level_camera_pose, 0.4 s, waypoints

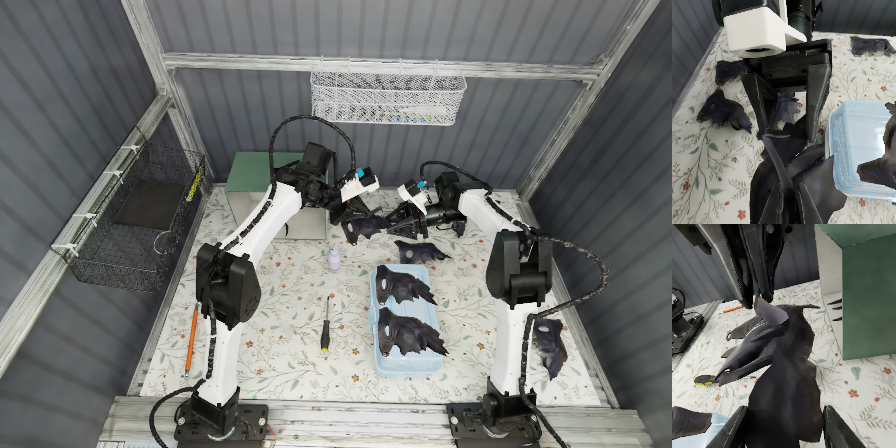R 151 689 549, -96 27 -7, 0 25 97, 46. L 77 629 542, 82 57 9, 10 1 -99, 7. Camera 877, 1 78 62, 100 -1 0
R538672387404527493500525597046 L519657386582557509510501401007

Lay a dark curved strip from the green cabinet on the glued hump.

R538672387404527493500525597035 L521662386581557509511499401004
